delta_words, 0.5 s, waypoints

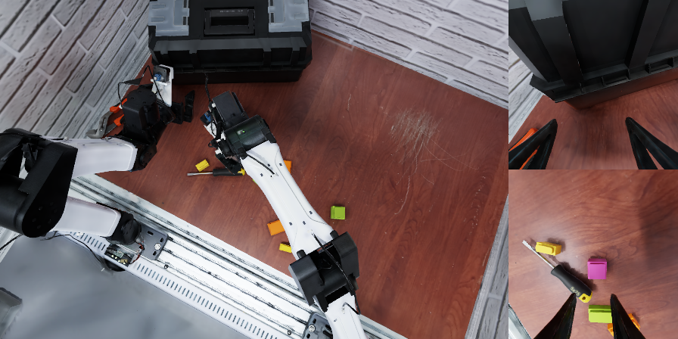R -51 689 198, -16 98 15, 70 1 72, 44. L -222 687 379, 17 46 87, 97 9 -23, 90. Camera 754, -1 97 22, 100 1 0

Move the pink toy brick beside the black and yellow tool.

R left 12 down 25 away 14 tipaway 0 open 6
